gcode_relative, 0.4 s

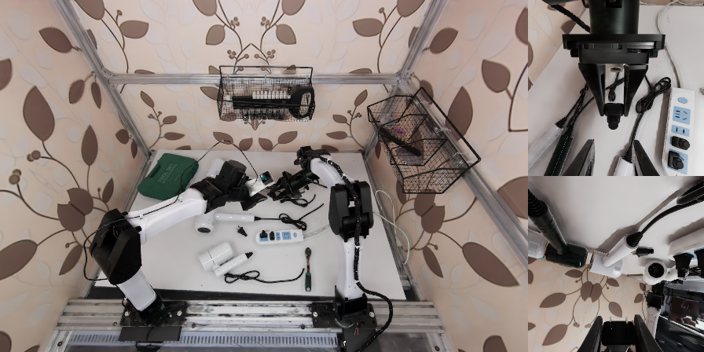R 382 -90 142, -17 78 -60, -92 -35 -20, 27. L 351 -42 192, 40 -65 -64, -91 -36 -20, 33. Camera -121 -58 878, 63 1 -78, 1 -100 -1

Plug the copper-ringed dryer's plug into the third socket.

T1 G91 G1 X0.0 Y0.0 Z0.0 A0.0 B0.0 C0.0 S15.9
T2 G91 G1 X7.3 Y-10.4 Z-12.3 A-0.7 B-0.1 C0.7 S33.6
